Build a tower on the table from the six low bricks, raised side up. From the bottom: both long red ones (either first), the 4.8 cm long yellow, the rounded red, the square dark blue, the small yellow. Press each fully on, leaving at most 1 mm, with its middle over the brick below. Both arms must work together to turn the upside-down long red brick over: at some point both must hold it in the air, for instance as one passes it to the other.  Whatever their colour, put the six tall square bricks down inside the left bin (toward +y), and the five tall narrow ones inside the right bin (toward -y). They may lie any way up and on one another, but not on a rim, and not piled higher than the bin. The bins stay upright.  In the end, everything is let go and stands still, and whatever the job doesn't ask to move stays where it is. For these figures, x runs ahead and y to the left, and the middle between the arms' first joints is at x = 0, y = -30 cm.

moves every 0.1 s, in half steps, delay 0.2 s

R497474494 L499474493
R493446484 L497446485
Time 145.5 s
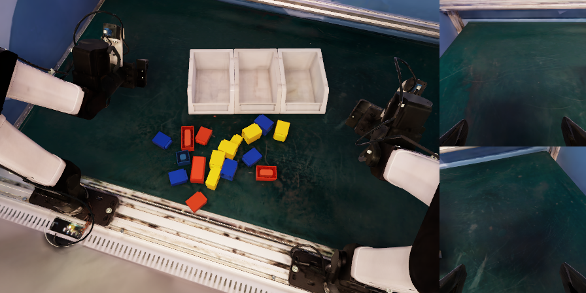C564 R593651344538557573587505450096 L434652390512546588599505484097

R471412474492492498500 L505412464493506505500
R453386469486486497500 L515390446487510511500
R431410468475478495500 L530418432476518518500
R418456458463472497500 L537462420463522525500
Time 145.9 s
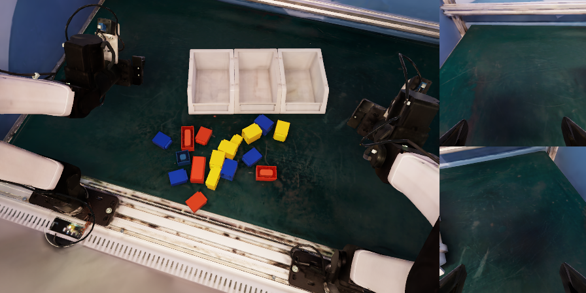C564 R590641341536558573588505452096 L434640386514546588598505482097

R438504455460480498500 L522514430460516526500
R442514453458478497500 L518528425458516529500
R437498457462476494500 L520512424461518528500
R448480470476478493500 L519490442475516520500
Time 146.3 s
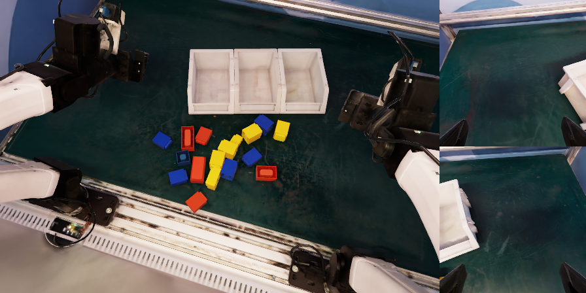C564 R576637336525571566594498467096 L441636375519562576594510468097

R443472470479476493500 L522478441477518519500
R440476464476474493500 L521484431475522520500
R448478470480476495500 L519484442478518518500
R446476469480474495500 L520480437478522515500
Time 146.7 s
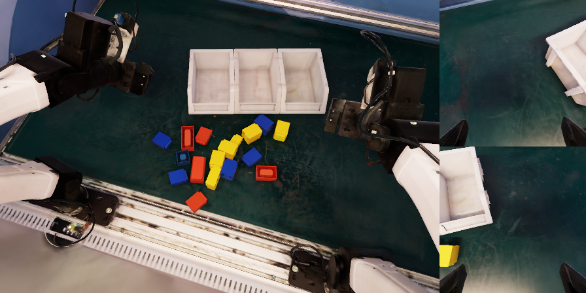C564 R567635332517578561598495479096 L446635367520572566590513458097

R437478464476470498500 L523480431475524516500
R442478472480474498500 L520482440479522513500
R439480470479470500500 L526480434477524512500
R433488464477468501500 L525486427473528515500
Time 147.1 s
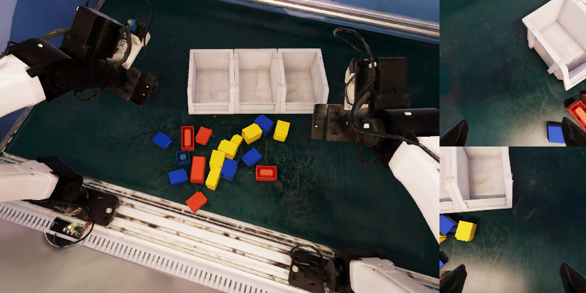C564 R557632329509583555600493494096 L451632358523580556583514446097

R443490470478472502500 L524488438477524512500
R439486470480470503500 L522488437476524509500
R442486469482470503500 L521490436476524509500
R439486470484468504500 L522486437477526508500
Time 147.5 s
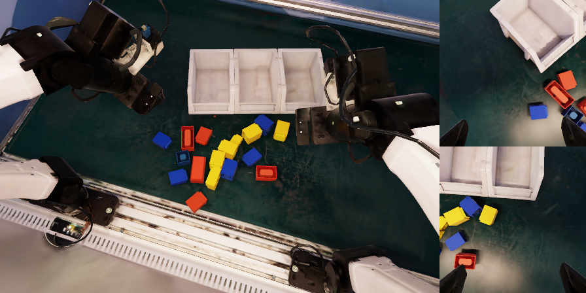C564 R548631325501588548599494508096 L455631349524586545575512436097

R447486472486472504500 L523484444478524506500
R457488475487476502500 L516486452481520505500
R462488478489480503500 L513488457484518504500
R469488482490482501500 L510490462486516504500
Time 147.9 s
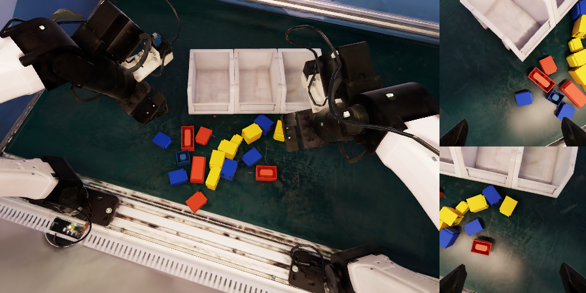C564 R539630322493591541597497523096 L459629342526591533567507426097

R474488485492484502500 L509488468489514503500
R477488487495486501500 L509488473492512502500
R480490486495488501500 L508490474492510502500
R479492488495488501500 L507492476493510501500
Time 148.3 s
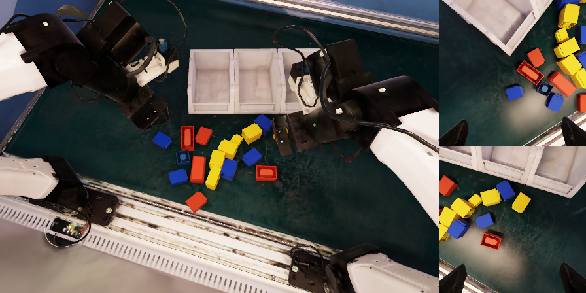C564 R535629320489592537596500529096 L461629338527593527563504422097

R479494488495488501500 L508494477493510501500
R484494491497488501500 L506492481493508501500
R488492493497492501500 L504492484495508501500
R494492494498494499500 L501490489496506502500
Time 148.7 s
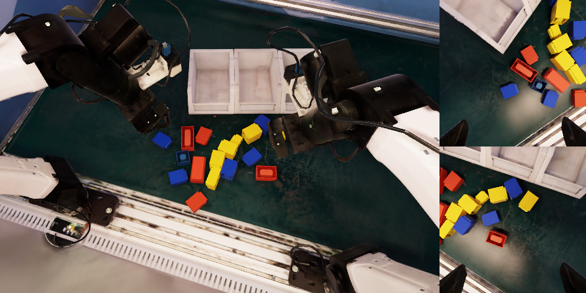C564 R533630319486593535594501533096 L462630335528593523560502420097

R494492494 L502488492
R496490495 L502488492
R496490495 L502488492
R497492498 L501492494
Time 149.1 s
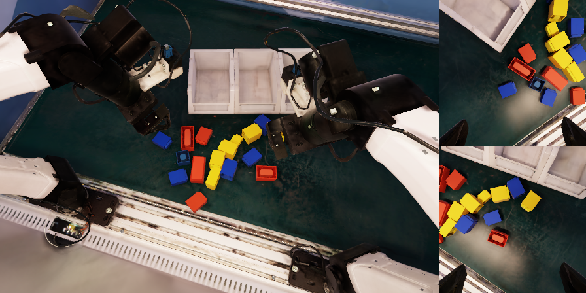C564 R532630319486593535594502534096 L462630335527594522559502420097

R498496496 L499496495
hold
hold
hold
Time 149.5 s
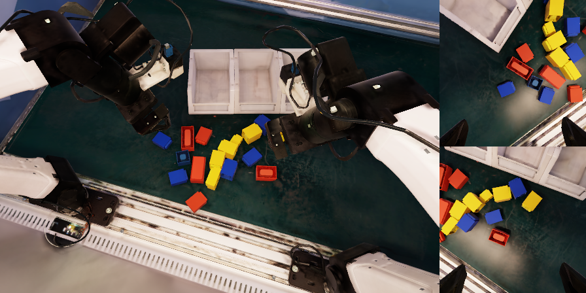C564 R532629318486593534594501535096 L462629334527594521558501419097

hold
hold
L528510507500500500460
L555520513500500500460
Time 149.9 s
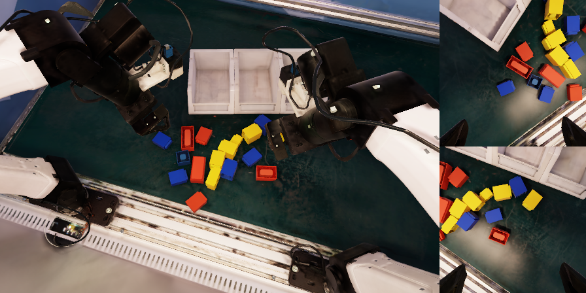C564 R532629318486593534594501535096 L462629334527594521558501419097

R515502502502506501500 L577530519499500502470
R531506499499512502500 L586532523500496500490
R541508496499518502500 L584526527501494498494
R560514492499526502500 L584526527501494498500
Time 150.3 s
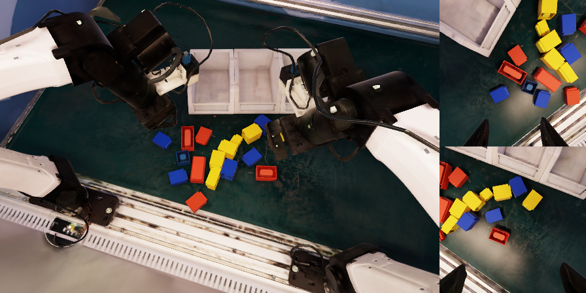C564 R532629318486593534594502535096 L471634334524596515554500416049

R572520486497532501500 L584528527502494501500
R576526484496534500500 L580530525502494501500
R578526485496536500500 L579532522501496503500
R579528483496536500500 L578532521500496504500
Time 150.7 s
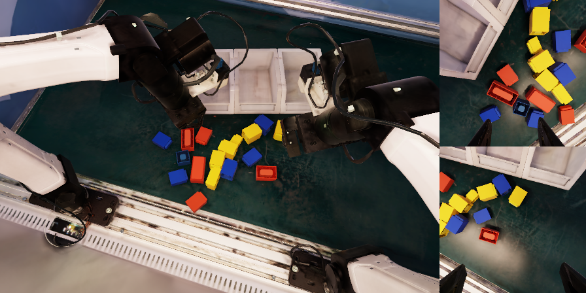C564 R542630318490593536598502521096 L485640336522597513553499415048

R576528484496536500500 L575530522501494507500
R578526485497536501500 L573532521501494507500
R577526486500538500500 L570534519500496509500
R576526488500536500500 L564536518497496510500
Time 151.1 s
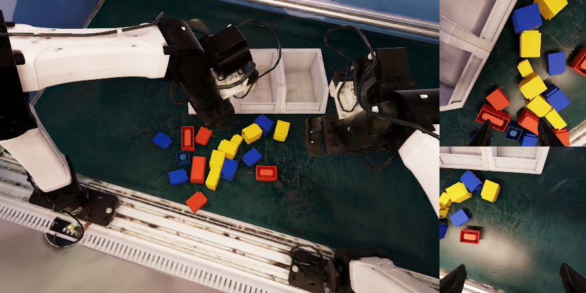C564 R554632317497594535600502503096 L498645338519598511552499414048

R565522491503532499500 L554534515497496510500
R556520495503526499500 L540530511497494510500
R546518496503522499500 L527526506498494508500
R539516497503518499500 L519522506498494508500
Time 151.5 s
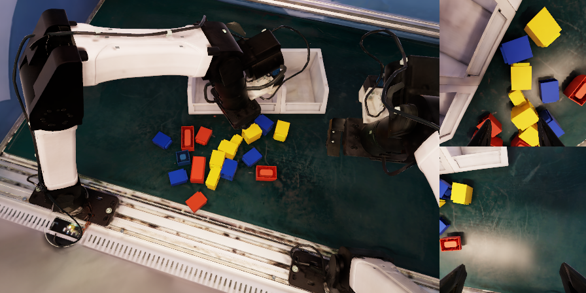C564 R565635315503594534599502486096 L510650341517598509551499414048

R532516495503516499500 L513520505498496508500
R525516496501512498500 L509518505501496507500
R522516494500512500500 L501520503501496507500
R522514494500510500500 L497522501499494506500
